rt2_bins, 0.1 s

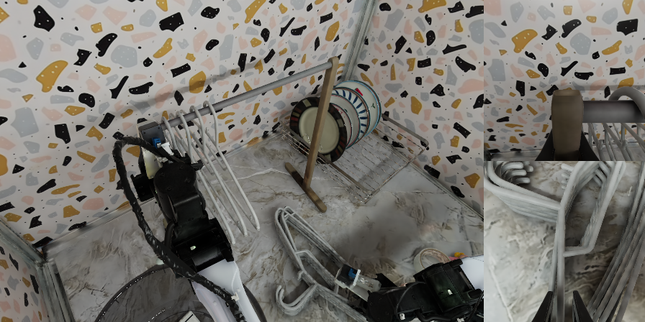R 171 -23 73, 44 17 -88, 43 -90 4, 19. L 568 249 416, 100 -7 -1, -7 -100 -1, 17. Camera 134 338 870, 52 -37 -77, -56 -83 1

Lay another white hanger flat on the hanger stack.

0 139 134 142 148 128 127 199 128 128 128 128 128 128 255
